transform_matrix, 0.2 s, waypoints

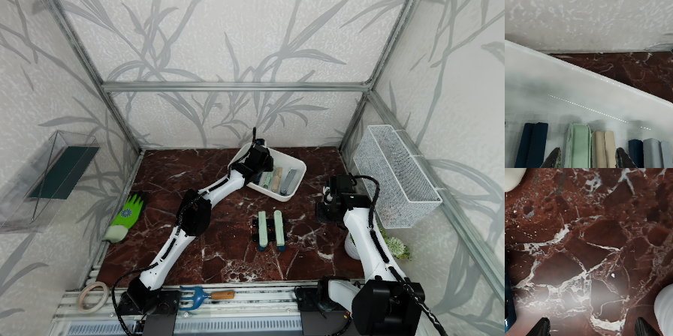R 251 -326 154, 32 -3 -95, -9 -100 0, 58. L 565 -134 116, 74 -44 -51, -29 -89 35, 38. Camera -108 -38 891, 63 -2 -78, -2 -100 1
right matrix: 0.942 -0.093 0.323 0.251 -0.089 -0.996 -0.025 -0.326 0.324 -0.005 -0.946 0.154; gripper: 0.058
left matrix: 0.605 -0.292 0.741 0.565 0.107 -0.892 -0.439 -0.134 0.789 0.345 -0.508 0.116; gripper: 0.038

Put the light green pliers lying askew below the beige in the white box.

right matrix: 0.942 -0.093 0.323 0.251 -0.089 -0.996 -0.025 -0.326 0.324 -0.005 -0.946 0.155
left matrix: 0.675 -0.293 0.678 0.517 0.015 -0.912 -0.409 -0.085 0.738 0.286 -0.611 0.159
